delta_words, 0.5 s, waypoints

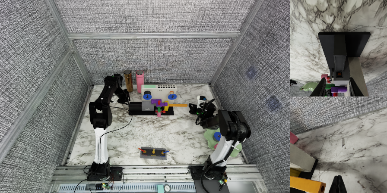R 350 819 577, -33 36 87, 90 41 17, 0. L -129 768 570, 42 91 0, 1 0 100, 37. Camera 887, 0 78 63, 100 1 0

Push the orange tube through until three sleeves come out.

R right 1 up 4 away 3 tipaway 2 L open 1
